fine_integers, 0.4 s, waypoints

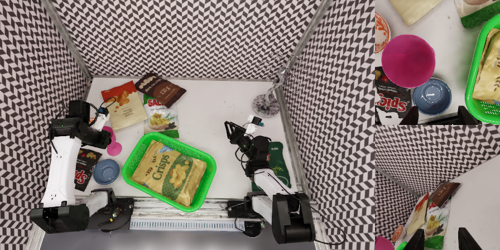R 323 -205 195, 86 51 -8, 31 -63 -71, 33. L 217 311 227, 29 -8 -95, -23 -97 1, 41. Camera -140 -19 1000, 49 0 -87, 2 -100 1
32314,-20544,19507,-18266,2417,-13405,3333,21730,31133,22698,30423,-3531,4717,4124

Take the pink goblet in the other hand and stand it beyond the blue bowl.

32309,-20533,19501,-18267,2415,-13400,3354,23898,30921,24097,29990,-3855,6561,4222
